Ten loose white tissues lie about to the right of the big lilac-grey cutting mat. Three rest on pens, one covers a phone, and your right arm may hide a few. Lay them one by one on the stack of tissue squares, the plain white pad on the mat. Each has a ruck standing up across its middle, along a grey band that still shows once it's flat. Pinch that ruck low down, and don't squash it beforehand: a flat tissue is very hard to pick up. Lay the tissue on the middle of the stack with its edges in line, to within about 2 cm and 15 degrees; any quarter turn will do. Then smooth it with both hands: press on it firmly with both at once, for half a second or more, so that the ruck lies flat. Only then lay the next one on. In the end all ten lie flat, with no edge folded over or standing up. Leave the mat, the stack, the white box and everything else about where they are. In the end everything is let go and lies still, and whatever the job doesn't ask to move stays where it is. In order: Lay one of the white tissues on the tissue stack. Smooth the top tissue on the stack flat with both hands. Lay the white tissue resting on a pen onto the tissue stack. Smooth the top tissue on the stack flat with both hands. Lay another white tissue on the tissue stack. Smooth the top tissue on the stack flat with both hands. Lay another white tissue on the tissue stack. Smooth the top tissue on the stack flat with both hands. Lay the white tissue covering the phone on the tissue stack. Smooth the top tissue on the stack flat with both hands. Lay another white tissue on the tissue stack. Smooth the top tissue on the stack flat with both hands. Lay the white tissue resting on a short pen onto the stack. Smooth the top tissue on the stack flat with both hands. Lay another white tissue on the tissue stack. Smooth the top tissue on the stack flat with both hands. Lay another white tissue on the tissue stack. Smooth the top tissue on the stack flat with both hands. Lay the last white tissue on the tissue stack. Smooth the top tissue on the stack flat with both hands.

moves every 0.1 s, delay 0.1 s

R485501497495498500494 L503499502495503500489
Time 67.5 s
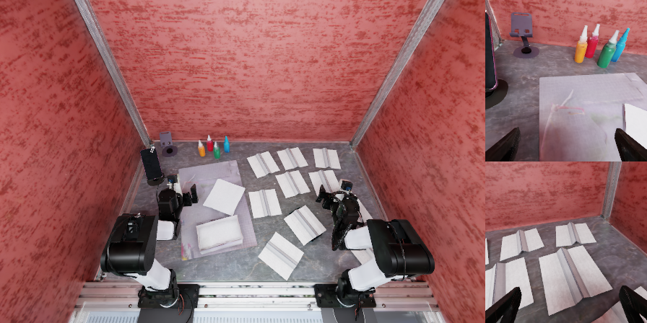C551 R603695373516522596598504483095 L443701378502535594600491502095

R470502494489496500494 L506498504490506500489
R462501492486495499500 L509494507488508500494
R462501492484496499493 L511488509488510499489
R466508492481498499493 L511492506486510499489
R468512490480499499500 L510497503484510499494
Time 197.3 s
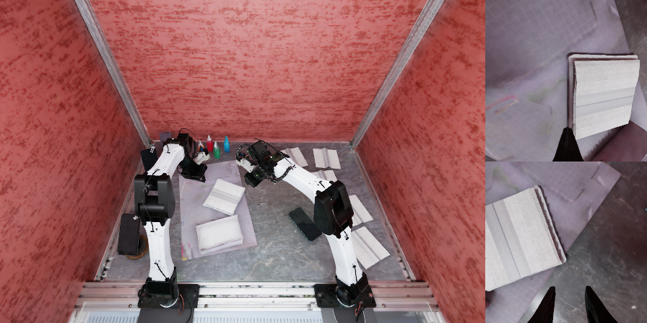C551 R515699386468590529568500574027 L464703386538593503587466464000

R535472522505512504506 L501492501
R538472525505513504500 L500495500
R532472521505510504500 L500498499
R533473522505511504506
R533474523506511504506
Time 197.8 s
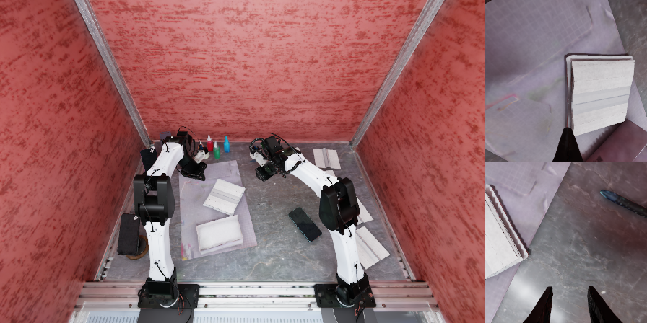C551 R528700394473591533577499564033 L464701386538592504587466464000

R537474527506512504500
R530475523506510504500
R531475525506511504507
R531476527506511503507
R535478531506513503500
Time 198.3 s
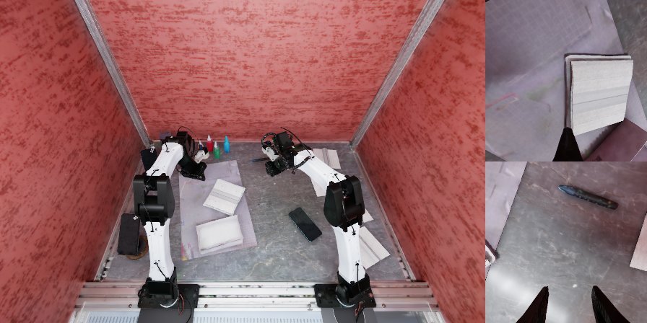C551 R540699401477590537584499554041 L464701386539592504586465464000

R531483525504511503500
R534489523502511502506
R534490523502511502506
R538488526502513502500
R532487520502511502500
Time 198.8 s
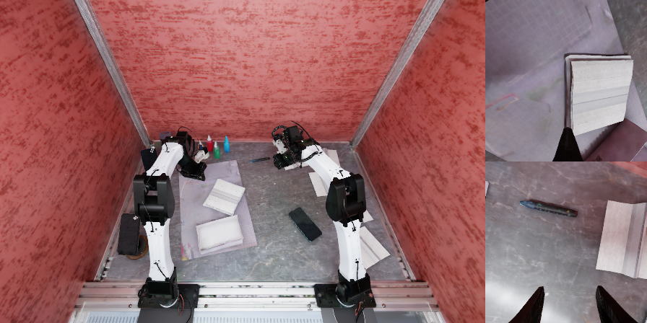C551 R551698411481589542590499543048 L464701386539592503586465464000

R533489520502511502506
R534493520502511501506
R536495523502512501500
R533494518501511501500
R529497515501508501500
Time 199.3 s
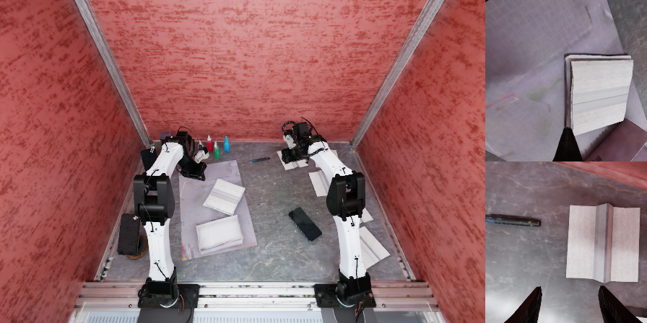C551 R563700419486589544595499531053 L464701386539592503586465464000

R523497511502505501500
R519498510502503501500
R517497511503502501500
R515495512504501502500
R513491512505501502500
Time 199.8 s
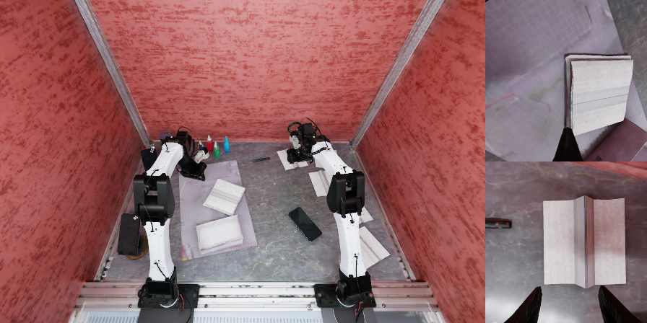C551 R570706422489590542597499526053 L464701386539592503586465464000

R512488513506500501500
R510487513506500502500
R510488513505499502500
R510488512505499502500
R509486511505500502500
